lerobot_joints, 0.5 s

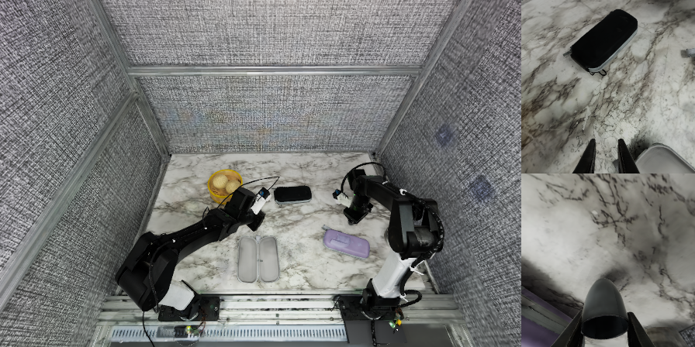R joints -1 106 70 -55 8 -38, 319 -330 54, -2 -14 -99, 61 -79 9, 37. L joints -35 84 47 -8 7 7, 309 62 126, 50 -50 -71, -71 -70 0, 20. Camera -125 60 905, 63 0 -77, 0 -100 -1
{"right_j1.pos": -0.9, "right_j2.pos": 105.8, "right_j3.pos": 70.0, "right_j4.pos": -55.3, "right_j5.pos": 7.6, "right_j6.pos": -38.2, "right_grip.pos": 40, "left_j1.pos": -35.2, "left_j2.pos": 84.2, "left_j3.pos": 47.1, "left_j4.pos": -8.2, "left_j5.pos": 6.9, "left_j6.pos": 7.1, "left_grip.pos": 21}

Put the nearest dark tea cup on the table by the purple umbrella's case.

{"right_j1.pos": -1.2, "right_j2.pos": 106.7, "right_j3.pos": 69.2, "right_j4.pos": -54.0, "right_j5.pos": 8.6, "right_j6.pos": -38.2, "right_grip.pos": 36, "left_j1.pos": -35.2, "left_j2.pos": 84.2, "left_j3.pos": 47.1, "left_j4.pos": -8.2, "left_j5.pos": 6.9, "left_j6.pos": 7.1, "left_grip.pos": 21}
